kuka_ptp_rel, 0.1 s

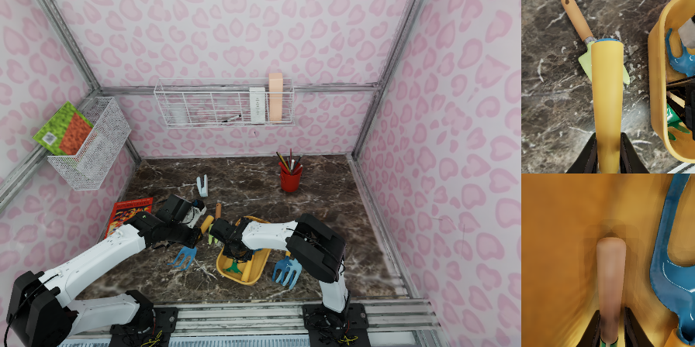R joints 60 108 67 -36 7 69, 208 15 20, 22 14 -96, -16 -97 -18, 23. L joints -33 68 50 -47 4 -8, 226 148 123, 32 -29 -90, -44 -89 13, 18. Camera -152 -79 873, 66 0 -75, -2 -100 -2

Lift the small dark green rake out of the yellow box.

R: GRIP(23.0)
L: GRIP(0.0)
